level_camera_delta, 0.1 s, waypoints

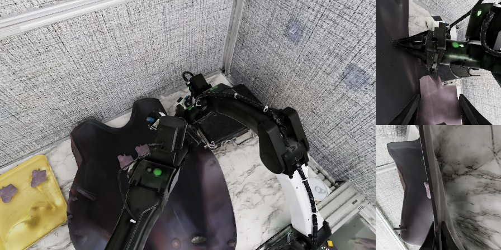R -67 641 381, -78 57 -26, 61 79 -9, 7. L -6 542 303, 26 62 74, 67 -67 32, 50. Camera 752, -1 85 53, 100 1 0

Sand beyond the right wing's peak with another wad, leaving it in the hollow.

R500501503500501500494 L497493509507505519460
